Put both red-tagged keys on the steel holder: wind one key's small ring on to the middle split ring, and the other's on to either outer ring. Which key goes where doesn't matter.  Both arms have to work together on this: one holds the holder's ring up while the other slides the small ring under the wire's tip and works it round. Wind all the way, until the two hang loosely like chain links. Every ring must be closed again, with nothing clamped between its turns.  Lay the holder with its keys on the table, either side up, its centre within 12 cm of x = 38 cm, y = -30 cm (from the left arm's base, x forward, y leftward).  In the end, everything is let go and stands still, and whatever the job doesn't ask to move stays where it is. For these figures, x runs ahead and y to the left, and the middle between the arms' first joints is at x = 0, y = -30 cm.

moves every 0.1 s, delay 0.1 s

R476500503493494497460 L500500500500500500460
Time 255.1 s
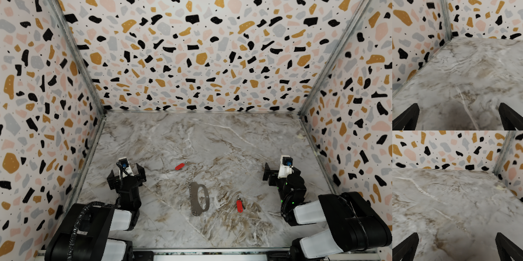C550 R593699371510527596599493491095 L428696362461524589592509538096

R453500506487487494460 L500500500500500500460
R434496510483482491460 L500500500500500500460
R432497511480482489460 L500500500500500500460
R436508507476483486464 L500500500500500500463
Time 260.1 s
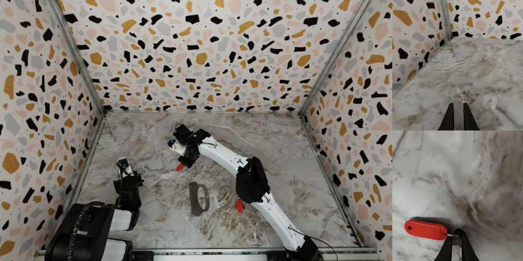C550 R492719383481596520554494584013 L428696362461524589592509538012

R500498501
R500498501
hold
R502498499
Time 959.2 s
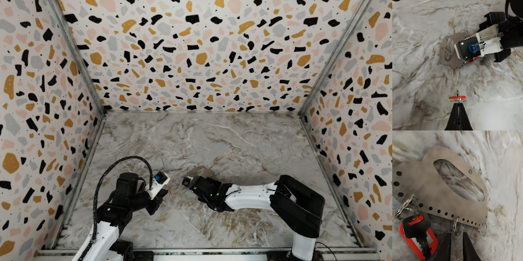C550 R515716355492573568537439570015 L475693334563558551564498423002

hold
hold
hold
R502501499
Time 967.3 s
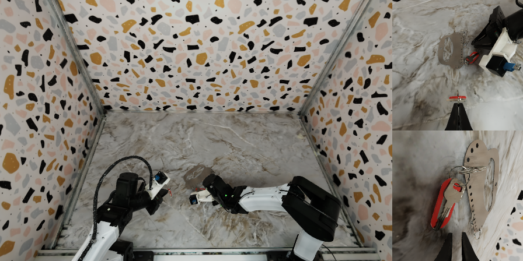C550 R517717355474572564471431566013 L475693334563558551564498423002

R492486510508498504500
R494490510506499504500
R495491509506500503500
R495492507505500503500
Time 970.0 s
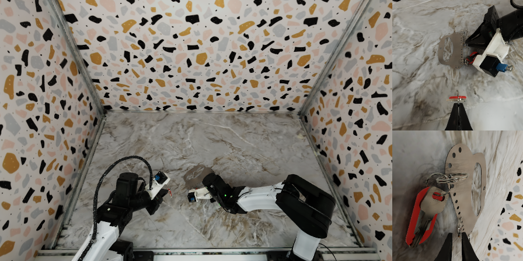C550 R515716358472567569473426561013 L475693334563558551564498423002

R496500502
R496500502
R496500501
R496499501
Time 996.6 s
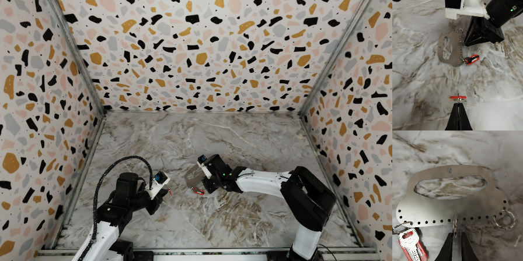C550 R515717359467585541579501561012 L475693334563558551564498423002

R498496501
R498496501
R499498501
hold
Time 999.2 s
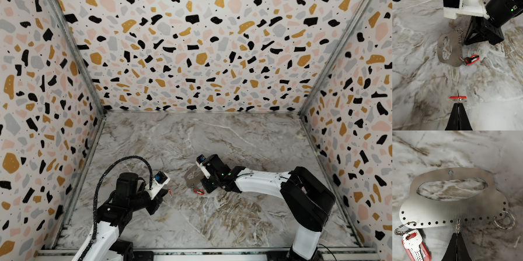C550 R514716359468585542579500561002 L475693335563558551564498423002

hold
hold
R499498501502500501500
R498496503504500503500
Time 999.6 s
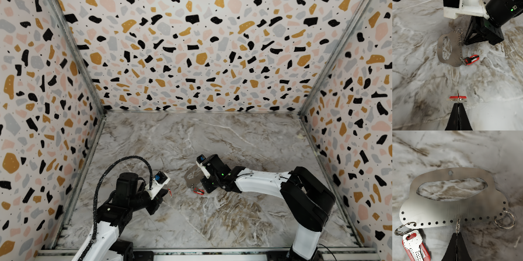C550 R513716360467584542579500561002 L475693335563558551564498423002

R496492505507500505500
R496487505509500507500
R496481505513500510500
R494476506516500512500
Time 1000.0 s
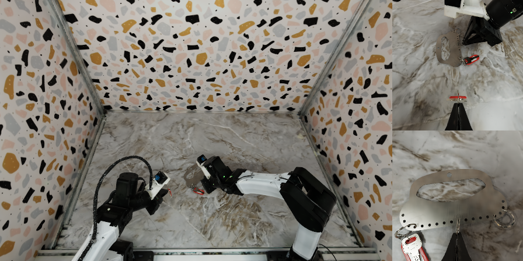C550 R514716360463579548580501561002 L475693335563558551564498423002

R492470508520500515500
R489464510523500517500
R488458512525500519500
R486453514526500520500
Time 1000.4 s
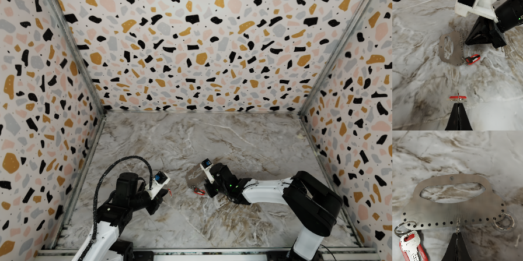C550 R515716359457570556580501560002 L475693335563558551564498423002

R485449515528499521500
R486448515529499521500
R487448513529499521500
R488449512528500521500
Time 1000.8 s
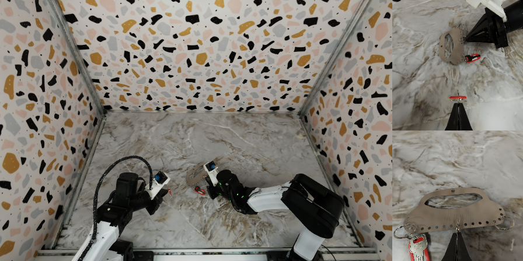C550 R514711360448552567579501561002 L475693335563558551564498423002

R489455510526500519500
R491464509523500517500
R493471507519500513500
R493474506517500511500
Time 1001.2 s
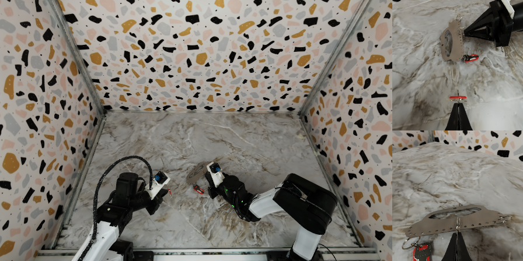C550 R513706361442534574579502561002 L475693335563558551564498423002

R494477505513500508500
R495482504510500506500
R496484503508500505500
R496486503507500504500
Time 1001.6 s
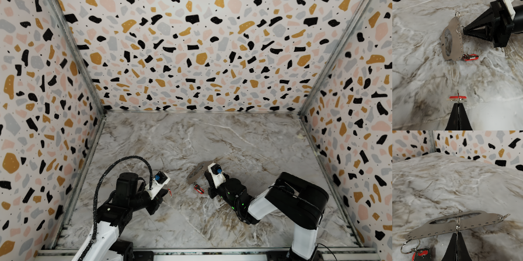C550 R513705361441527576579502561002 L475693335563558551564498423002

R496487503507500503500
R496487503506500503500
R496487503506500502500
R496487503506500502500
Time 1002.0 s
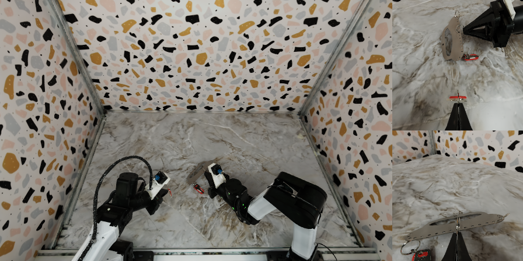C550 R513704362441526576579501561002 L475693335563558551564498423002

R497489502505500502500
R497491502503500502500
R498494502
R498497501
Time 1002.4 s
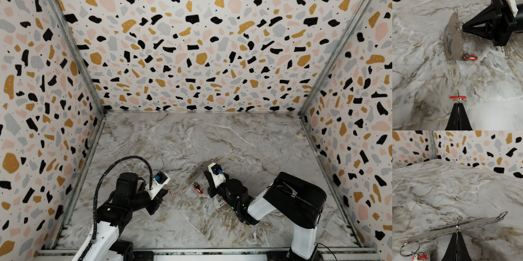C550 R512702362440522577579500561002 L475693335563558551564498423002

R498497501
R498498501
R499498501
R499498501
hold
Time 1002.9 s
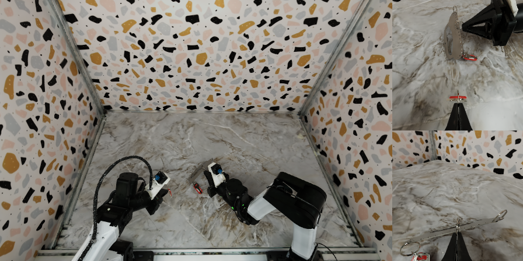C550 R512701362440521577579500561002 L475693335563558551564498423002

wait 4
R500499500 L501498500502501501500
R500498500 L502495501503502501500
R500496501500501501500 L505490505507505502500
R501494500500501502500 L507486509510508504500
R501490501500501504500 L511481513515512505500
R502487501500501505500 L514476517518515505500
R502483501501502507500 L517474518522517506500
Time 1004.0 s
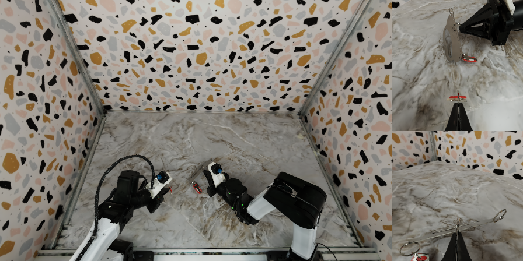C550 R512701362440521577579501561002 L477691337564558550558507419002

R503479501501502508500 L520473519523519506500
R504478501501502509500 L522474519524520505500
R504477501501502509500 L522474519525520505500
R505477501501502509500 L522475518525520505500
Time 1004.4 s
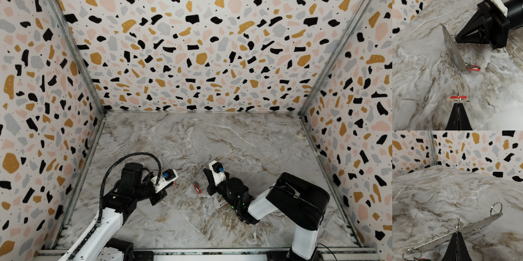C550 R512697363440517578579504561002 L481688342569555548542524413002

R506478501501503509500 L522475518525519505500
R506478501501503509500 L522473518527519504500
R506478501501503509500 L522476518526519504500
R506478501502503510500 L522478517526519504500
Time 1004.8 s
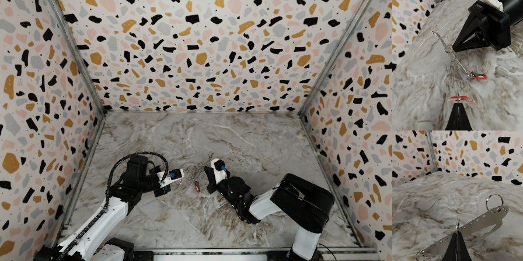C550 R512692363440513579580509559002 L487684348574549546524545414002

R506478501502503509500 L522479517525518503500
R506481501502502508500 L517481512520514501500
R506481500502502508500 L516483510518513501500
R506481500502502508500 L515484509516512501500
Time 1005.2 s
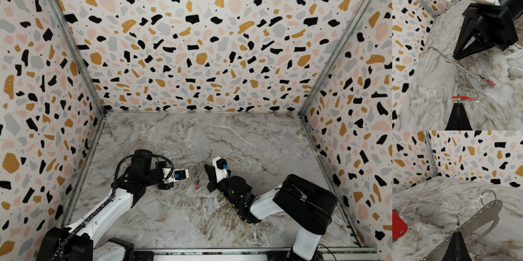C550 R512690363440510580580512559002 L490682352577546544513557419002

R506482500501502507500 L515485509515511501500
R506483500502502507500 L514488508513510500500
R506483500502502506500 L512490507511509500500
R506487500501501505500 L511490506509508499500
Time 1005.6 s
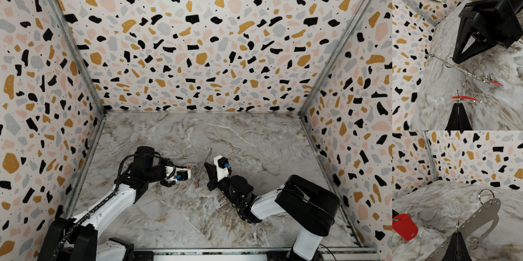C550 R512687363441508580580514558002 L493682355580543542505565424002

R506487500501501505500 L510492504507506499500
R505488500501501505500 L508495502505505499500
R504490499501501504500 L507495501504504499500
R504491499501501504500 L506495500503503499500
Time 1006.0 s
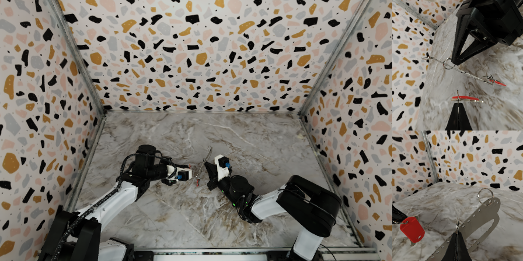C550 R512686363441507580580515558002 L494682356580542542502568427002

R505491500501501504500 L506494500503503498500
R505491500501501504500 L505494500502503498500
R505491500501501503500 L505495499502503498500
R504492499501501503500 L505496499501503499500
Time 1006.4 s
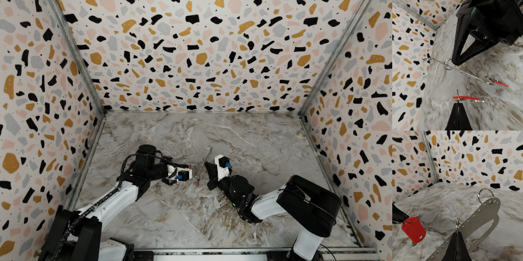C550 R512685363441506580580516558002 L495682356581541542502569427002

R504495499 L504496499
R503499499 L503496500
R502502500 L502497500
L501498500
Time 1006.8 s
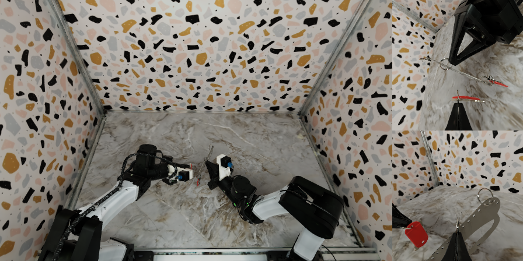C550 R513684363441504581580517558002 L496681356582540540501569428002

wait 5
R500499500
R500496500501500501500 L500500500
R500491500503499502500 L500496500498499500500
R499487500505499503500 L501493500
R499481500507499504500 L502488501497499501500
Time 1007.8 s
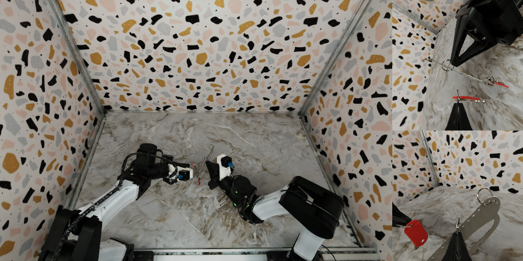C550 R514682363442501581580518557002 L496679356583540540501570428002

R498476499508498504500 L503485501497499501500
R498472499509498505500 L503480502497498501500
R497468499511498505500 L502479502497498501500
R496466499512498505500 L502478502496497501500
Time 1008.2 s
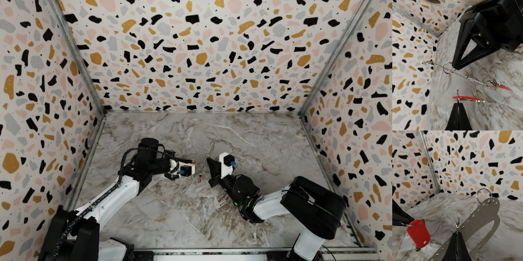C550 R514676364442494581579519558002 L499672357583540538499570429002

R495465499512498505500 L501477503497497501500
R495465500512498505500 L501478503497496501500
R495463500512498506500 L500480503497496501500
R494468501510498505500 L500484503497496501500
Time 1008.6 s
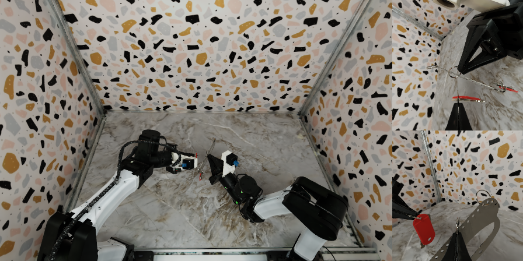C550 R514670364442485580578518560002 L501664359584539538499571429002

R494472500509498504500 L499487503497496501500
R494477500507498503500 L498492503498496501500
R495482500506498502500 L498496503498496501500
R495486501505498501500 L497500502497496501500
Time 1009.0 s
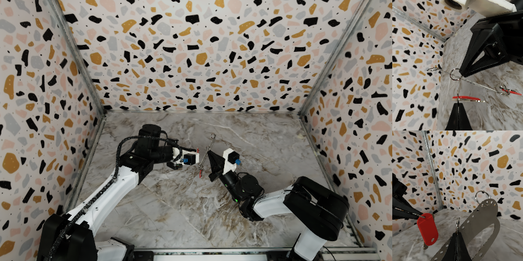C550 R514665364443479579578518561002 L501659359584539539499571430002

R495488501505498500500 L497501503497496501500
R494489500504498500500 L497501503498496501500
R494490500504498500500 L497502503498496501500
R493490500503498500500 L497503503498497501500
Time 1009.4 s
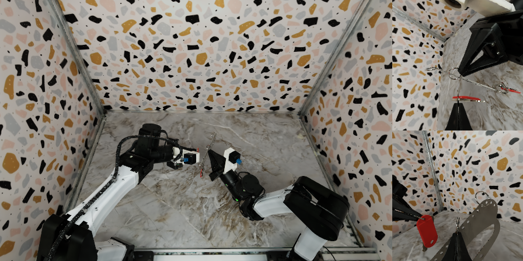C550 R514664364443478579577518561002 L502659359584539539499571430002

R494492500503498499500 L497502503498497501500
R496496499 L497502502498497500500
L497501502
L498501501
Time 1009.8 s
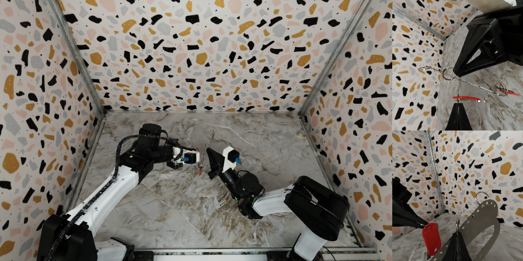C550 R513661364441475577576516563002 L501659360583540540501570428002

hold
R500503501
R500503501
R500503501
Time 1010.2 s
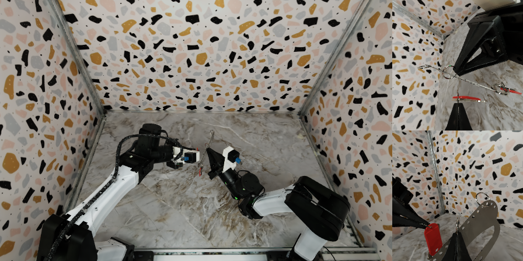C550 R513661364441475577576515563002 L501659360582540540501569428002

R500503501
R500502500
hold
hold
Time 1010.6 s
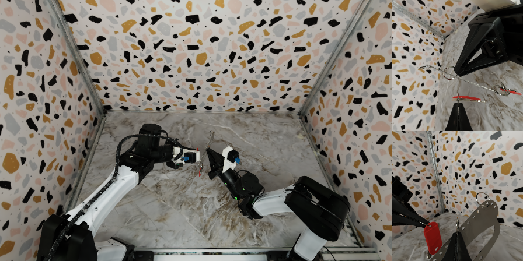C550 R513662364441476577576515563002 L501659360582540540501569428002

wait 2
R500502500 L501501500
R500503500 L501502501
R500507500498500499500 L502504502501500499500
R500510500497500499500 L503507503
R500517500495499498500 L504512504500499497500
R501522500494499496500 L505515506500499497500
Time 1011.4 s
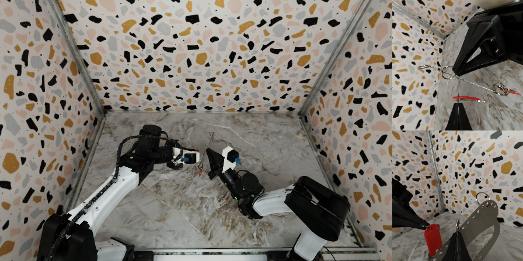C550 R513662364441476577576515563002 L501661360582539541502570428002

R501529500492499495500 L507520507499499496500
R501535499491498494500 L508522508498499497500
R501538499490498494500 L509524507498500497500
R501539499490498494500 L509523507498500497500
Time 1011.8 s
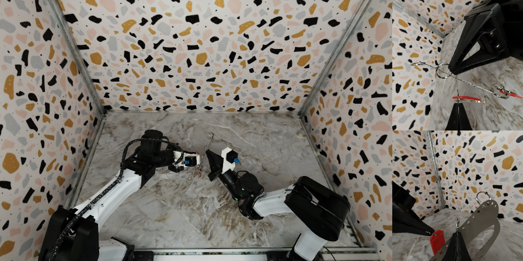C550 R513666364440481577576515563002 L502668361583539540504567426002

R501535499491498495500 L508516506499500497500
R501536499491499494500 L507514505
R501534499491499495500 L507512504499500498500
R501533499491499495500 L507513503
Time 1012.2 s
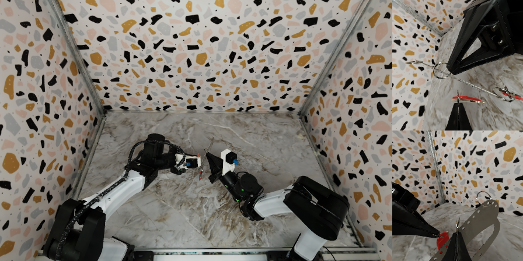C550 R513670364438486577576516563002 L503673362583538541506566425002

R501531499492499495500 L506512502
R501529500493499496500 L505511502
R501528500493499496500 L504511502499500499500
R501529500493499496500 L504512502
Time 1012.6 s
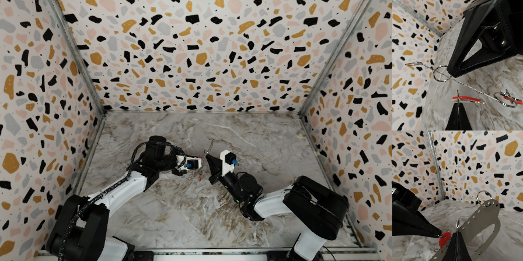C550 R513673364438489577576516563002 L504676362584537540507566425002

R501527499494500496500 L503512502498500500500
R502526499494500496500 L504511501497500500500
R502525499494500496500 L503511501
R503524499495500497500 L503510501
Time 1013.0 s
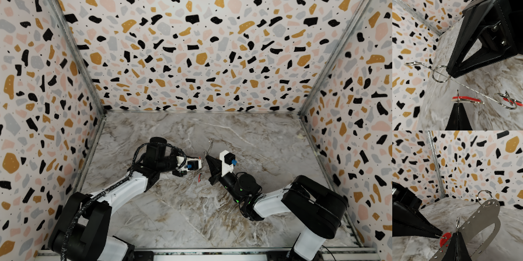C550 R513674364437491577576516563002 L504678362584537540507565424002

R502523499495500497500 L503509500
R502522499495500497500 L503506501
R502519499495500498500 L503505501
R502519499496500498500 L503506501
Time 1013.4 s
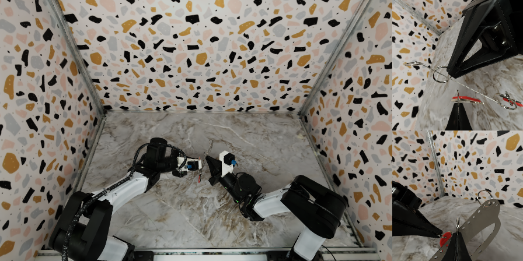C550 R513676364437492577576516563002 L504678362584538540507564424002

R502517499496500498500 L503506501
R501510500 L502505500
L501503500
R500497500
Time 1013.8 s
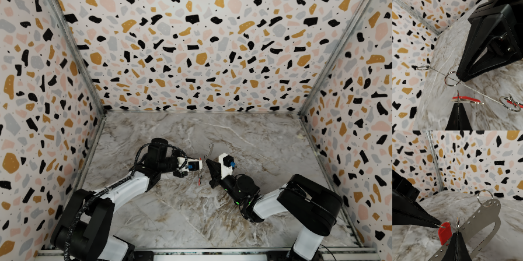C550 R513680363437497578576517562002 L505680362584538539507563423002

R500497500
R500497500
R500497500
R500497500
R500497500
R500498500
R500498500
R500498500
R500497500
R500498500
R500498500
R500498500
R500498500
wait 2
L502500502
L503501503
L504501504
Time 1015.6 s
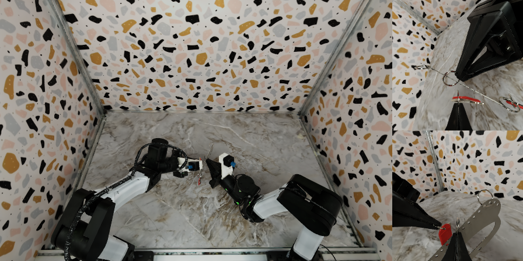C550 R513680363437496578576517562002 L505681362584539539507563422002

L505499505
L505496506
L505494507
L504493507
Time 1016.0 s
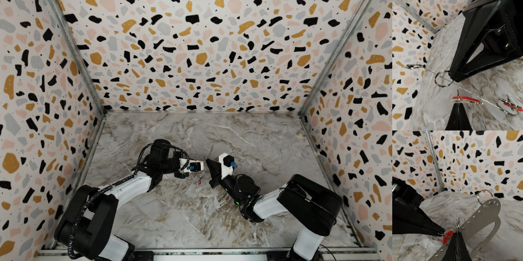C550 R513680363437496578576517562002 L506684362583540538506561421002

L504492507
L503490506503500499500
L503489506503500499500
L502489505503500499500
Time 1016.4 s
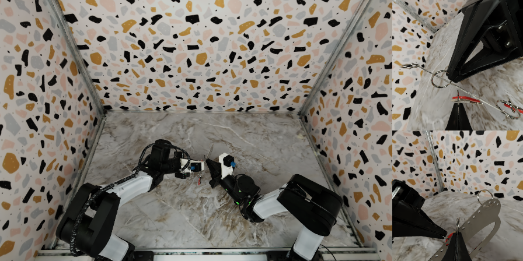C550 R513680363437496578576517562002 L506684363583540538506561421002

L502489506503500499500
L502490505
L502492503
L501497501
hold
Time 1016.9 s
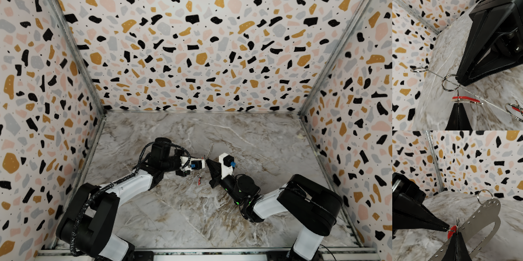C550 R513680363437496578576517562002 L507681364584539539507563423002

hold
L500500500
L501500501
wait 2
L501501501
L501501501
L501501501
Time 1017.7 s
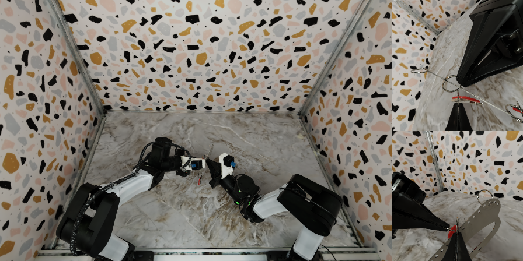C550 R513680363437496578576517562002 L507681364584539539507563423002

L501501501
hold
hold
hold
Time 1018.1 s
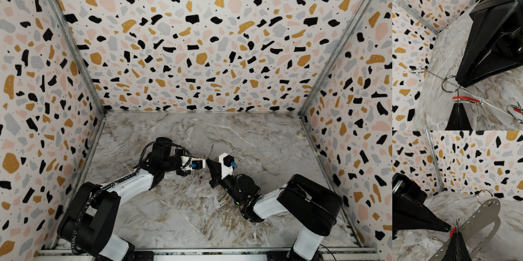C550 R513680363437496578576517562002 L508682364583539539506563423002

hold
hold
hold
L501499501
hold
hold
hold
L501499500
L501499500
L501499501
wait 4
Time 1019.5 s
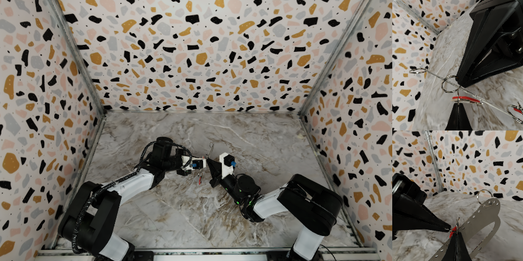C550 R514680364438496578577517562002 L508682365584539539506563423002

hold
L500499500
L500499501
L500498502
L500498502
L499498502
R498501499
R498501499 L499499501
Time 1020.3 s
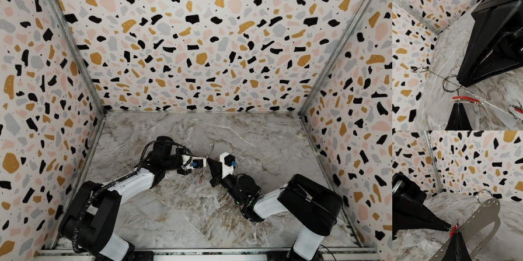C550 R514680364438496579577517561002 L508681365584539539507564423002

R498501499
R498501499
R498502499
R498502499
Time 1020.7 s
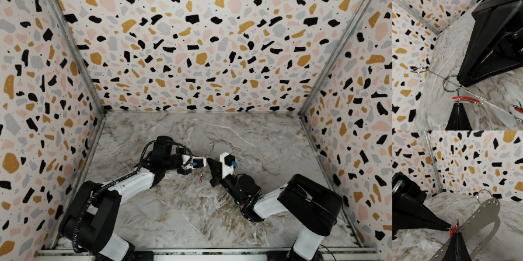C550 R514680364438496579577517561002 L508681366583539539506563423002

R498502499
R498501499
R498501499
R498501499
R498501499
R498501499
R498502499
R499501499
R499502499
R499502499
R499501499
R499501499
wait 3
L500499501
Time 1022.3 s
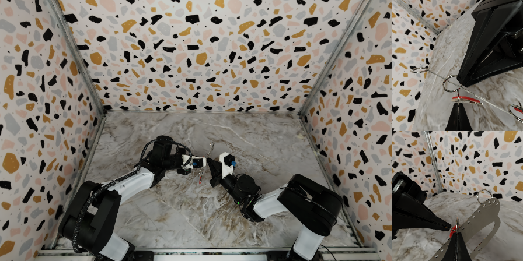C550 R514680364438496578577517562002 L508681366584539538506563422002

hold
L500498501
L499498501
L499497502
L500497502
L500497501
L501497501
L500497501
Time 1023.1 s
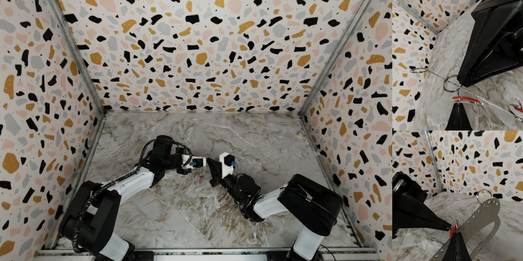C550 R514679364438496578577517562002 L508681366584540538506562422002

L501497501
L500497501
L501497501
L500497501
L501497501
L500497501
L501497501
L500497502
L500497502
L500497502
L500497502
L500497503
L499497503
